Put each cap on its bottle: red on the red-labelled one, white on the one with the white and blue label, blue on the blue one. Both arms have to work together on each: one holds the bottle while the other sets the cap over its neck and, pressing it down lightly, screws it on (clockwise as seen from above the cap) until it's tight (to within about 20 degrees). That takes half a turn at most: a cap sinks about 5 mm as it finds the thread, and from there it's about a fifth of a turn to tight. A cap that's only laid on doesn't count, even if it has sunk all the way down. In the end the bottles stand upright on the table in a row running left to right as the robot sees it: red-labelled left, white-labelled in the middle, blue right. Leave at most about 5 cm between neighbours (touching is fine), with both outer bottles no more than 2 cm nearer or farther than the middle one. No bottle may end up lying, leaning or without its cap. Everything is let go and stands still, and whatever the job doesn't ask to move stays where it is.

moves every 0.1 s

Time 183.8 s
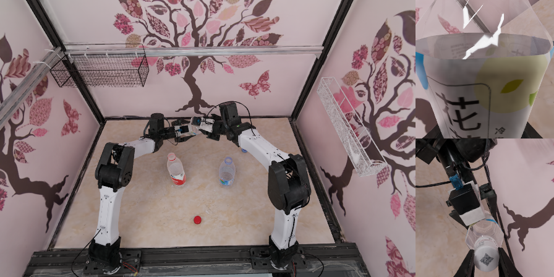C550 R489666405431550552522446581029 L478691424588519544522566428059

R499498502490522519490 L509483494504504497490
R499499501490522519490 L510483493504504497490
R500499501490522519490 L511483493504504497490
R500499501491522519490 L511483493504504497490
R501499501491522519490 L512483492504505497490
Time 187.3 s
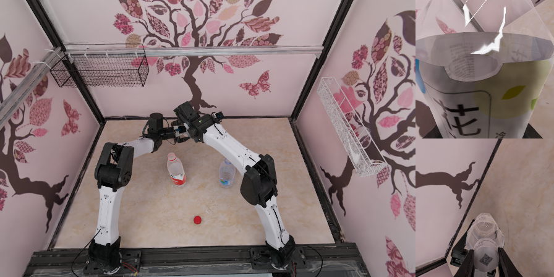C550 R486667404503567574546565440029 L478691422590519540520563425059

R500500500500500500490 L511483499508500499490
L510482500509499499490
R501499502 L510482500508500499490
R501500502 L509484500507500499490
R500500503 L509484500507500499490
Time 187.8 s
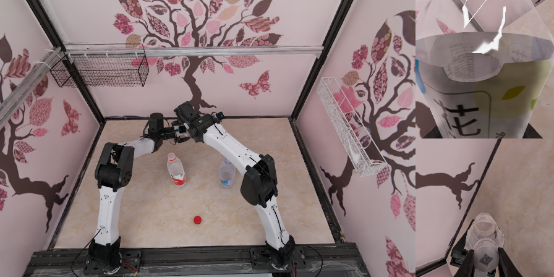C550 R487666403503567574546565439029 L478690422590519540520563425059

R500500503498506505490 L509484500507500499490
R500501503495511509490 L509484500507500499490
R500501502493517513490 L508484500507499500490
R500500500500500500490 L508484501509499500490
R500500500500500500490 L508484501510499501490
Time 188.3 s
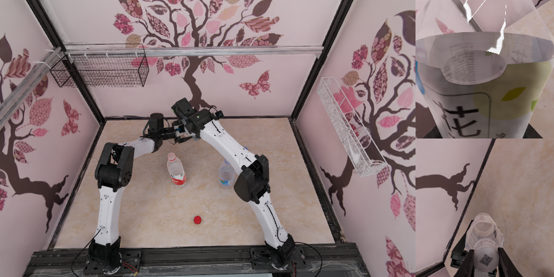C550 R487666403507571571544561434029 L479690422590519539521561423059

L507484502510499501490
R500499502 L506484501509499500490
R499500502 L506484502509499500490
R499500502 L506484502509499500490
R499500502500500500530 L505485502509499500490
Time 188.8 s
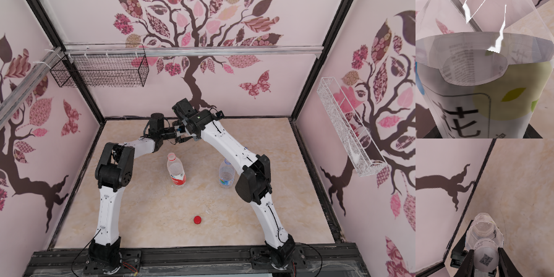C550 R487665403506570571544562435034 L479690422590518540521563425059

R499500502500500501530 L505485502509499500490
R500501502500500500519 L505487501507499500490
R502502500 L500490501503499500490
R502502500 L497492502
R502502501 L496493502
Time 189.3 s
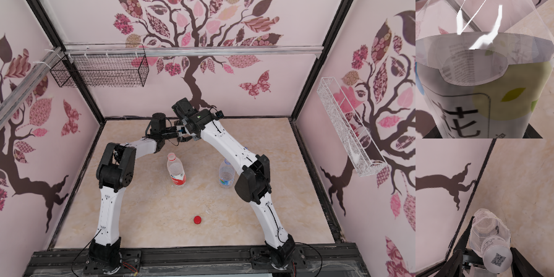C550 R486665403505570571543563435057 L482688422590516540520568429059

R505494495 L496493502
R509485489 L496493502
R512476483 L496493502
R515466478 L496493502
R517458474 L495494502495497497490
R520454472503500501500 L495496502490496493490
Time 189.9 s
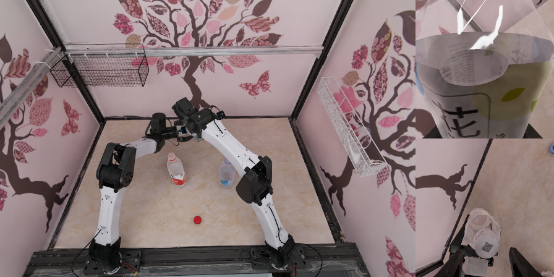C550 R488663400507572569544560433057 L482688422590516540520567429059

R525461465503500500500 L495498501481495488490
R530473459 L495502501474494483490
R532486457 L493509501466493480490
R530488461503501500500 L491515501462493478490
R525489469505501501500 L490522502461493477490
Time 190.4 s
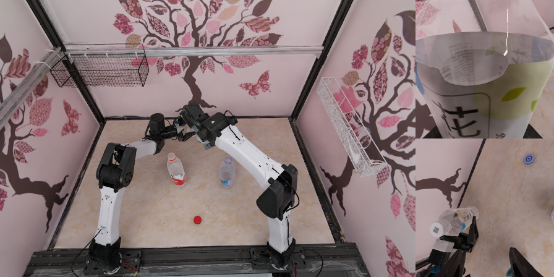C550 R498656383506573568545559433057 L482684422590508543537538416059

R522489475505501501500 L489528502461493478490
R517489483506501501500 L491537501468495483490
R514491488506501500500 L492540501476496488490
R511491494505502499500 L494537501484497493490
R508491497505502499500 L494534501489498496490
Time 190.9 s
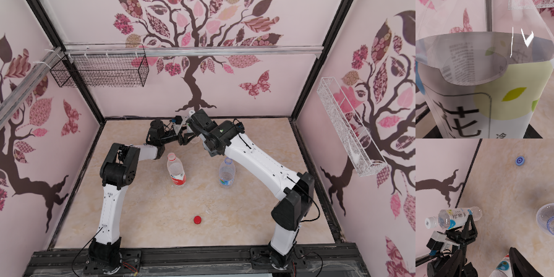C550 R502655377505573569544560433057 L481691422589504545545507411059

R508490500504502499500 L494527500493498498490
R508491499504501499500 L494523500494498499490
R508491499504501499500 L494521500495498500490
R508491499504501499500 L494522500495498501490
R508491499504501499500 L494522500495498501490
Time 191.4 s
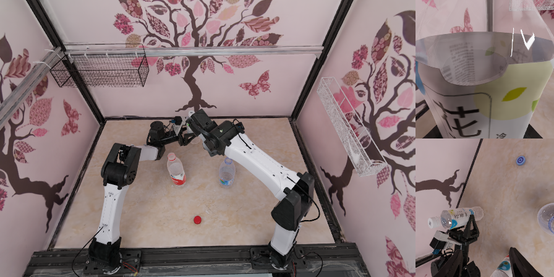C550 R502655377504572569544561434057 L481692422589503545545505411059

R508491499504501498500 L494522499495499501490
R509492499504501498500 L494523499494499501490
R509492498504501498500 L494522499495499501490
R509492498504501498500 L494523500495498501490
R509491498503501498500 L494523500495498501490
R509491498504501499500 L494522500495499501490
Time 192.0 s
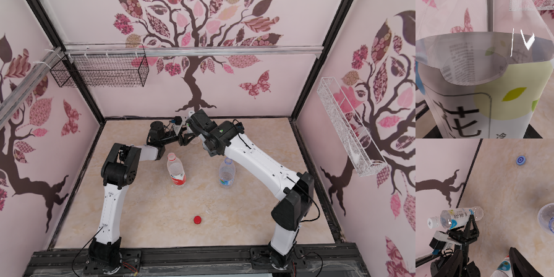C550 R502656377504572569544561434057 L481692422589503545545505411059

R509490498504501498500 L494522499494499501490
R509490498504501498500 L494523499494499501490
R509490498504501498500 L494523499494499501490
R509490498504501498500 L494523500494498501490
R509490498503501498500 L494523500495498501490
R508492498503501499500 L494523500494498501490
R505495499 L494523499494499501490
R504498499 L494522499495499501490
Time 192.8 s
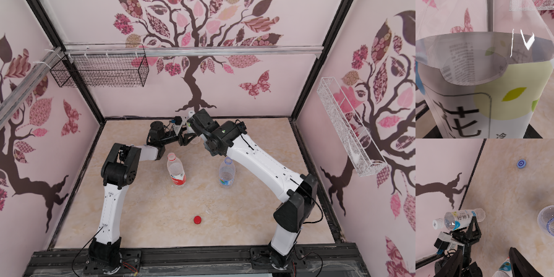C550 R503653376505570571543563435057 L481692422589503545545505411059

R503499500 L494523499495499501490
R503500500 L494523499494499501490
R503499500 L494523499494499501490
R503499500 L494523500494498501490
R503499500 L494523500494498501490
R503499500 L494523500495498501490
R503499500 L494525499494499501490
R503499500 L494528499494499501490
R503499500 L494531499495499501490
R503499500 L494534499495499501490
R502499500 L494534499494498501490
L494531499495498501490
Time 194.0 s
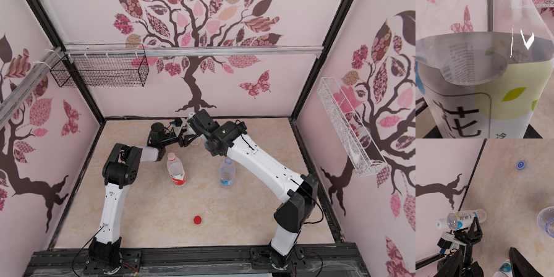C550 R504653376506570571543563435057 L481695422589503545545505411059

L494526499495499501490
L494524499495499501490
L494524499495499501490
L494524499495499501490
L494524500495499501490
L494524500495498501490
L494524500495498501490
L494523500495498501490
L494523499495499501490
L494523499495499501490
L494523499495499501490
L494523499495499501490
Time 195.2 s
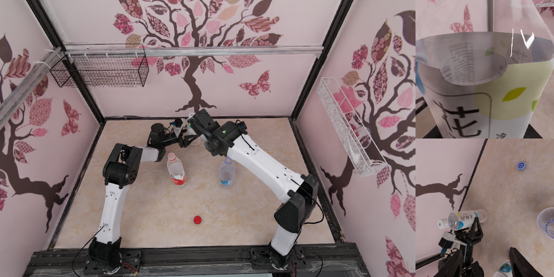C550 R504653376506570571544563435057 L481695422589503545545505411059

L494523500495499501490
L495522499495499501490
L496518499496499501490
L496516499496499501490
L496515499496499501490
L496515499496499501490
L496516499496499501490
L497516499496499501490
L496515499496499501490
L497516498496499501490
L497515498496499500490
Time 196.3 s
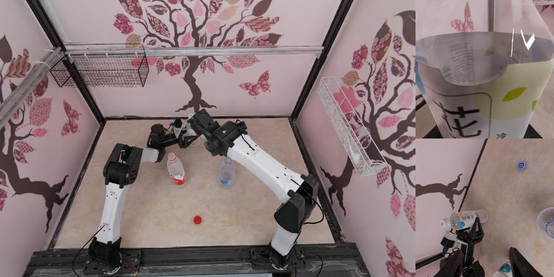C550 R504653376506570571544563435057 L480697422589504546546504411059

L497515498496499500490
L497514499496499501490
L497515499496499501490
L497515499496499501490
L496517499496499501490
L496520499495499501490
L496521499495499501490
L495522498494499501490
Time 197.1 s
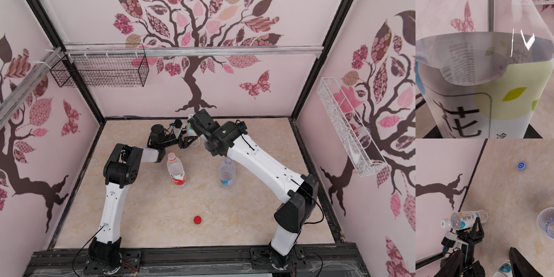C550 R504653376506570571544563435057 L480698422589504546546503411059

L495521498495499501490
L496519499495499501490
L496518499496499501490
L496517499496499501490
L496517499496499501490
L496517499496499501490
L496517499496499501490
L496517499496499501490
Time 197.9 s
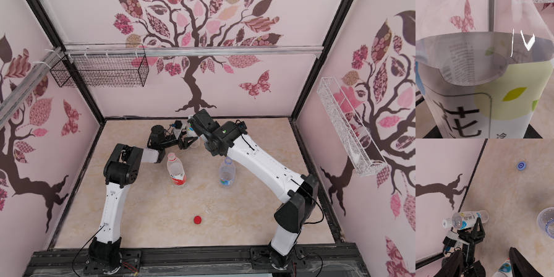C550 R504653376506570571544563435057 L480700422589505546546502411059

L496515499496499501490
L497509500
L498507500
L498507500
L498507500
L498507500
L498507500
L499507500
L499507500
L499507499
L499507499
L499507499
L499506500
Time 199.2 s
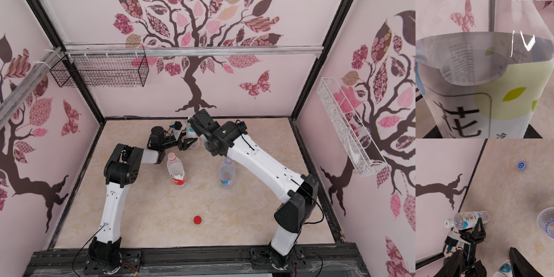C550 R504653376506570571544563435057 L479701422589506546546502411059

L499507500
L499506500
L499506500
L499507500
R498502497499495497500 L499506500497500500514
R496504494499489494500 L499506500
R493508489498479489500 L499506500498500500522
R489508485498472487500 L501501499499500500512
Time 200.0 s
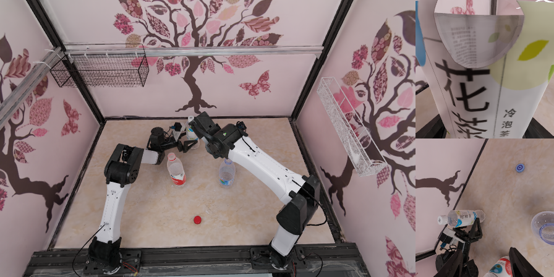C550 R505656375504571570554558439057 L478704422588508547547499412079

R483509481498463484500 L493495495500501499507
R479510479498457482500 L485492492501503499500
R478513478498453480500 L474487486502503499500
R477515477499450479500 L468476482505503498500
R477516476499449479500 L460465473507503498500
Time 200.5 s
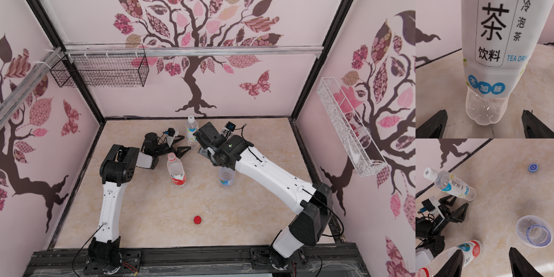C550 R502662366488575565588537472057 L467713417587514548550490414083

R476516475500448480500 L455453468511503498500
R477515475500448481500 L453449456514503498500
R478516474501448481500 L453452446514504499500
R478517474501447481500 L459459435513504500510
R479518473501447482500 L464463432513505500510
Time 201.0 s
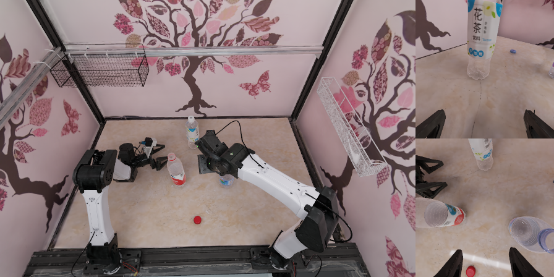C550 R498670358474582551595512528057 L445707396584514552553489416090

R480519472501447483500 L475465427513504500506
R481520471501447483500 L483468424513503501500
R482520469501447483500 L502470427512503502500
R483521469500446483500 L516471434513502503500
R486526468499447482500 L523474450513501503500
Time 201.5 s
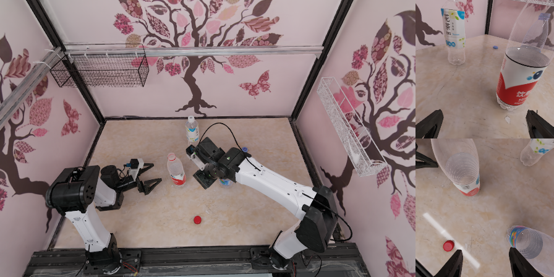C550 R493675350467588535563492578057 L441702365583514554555490417092

R488530468498447482500 L525479461511500503500
R489533467498447481500 L519481478510499503500
R490533466498446482500 L513482488509498502500
R491532466497446482500 L507483497508498501500
R492532466497447482500 L505486500507499500500
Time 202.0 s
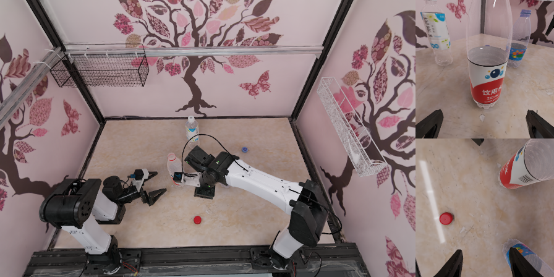C550 R489685340474595517503483599057 L446701355582515555557494418092

R493532466496447482500 L504486502507500500500
R493530467496447483500 L504486502507501499500
R494529468496448484500 L504486501506502499500
R494527469496448485500 L505487500506502499500
R495526472496450486500 L505488500505502500500
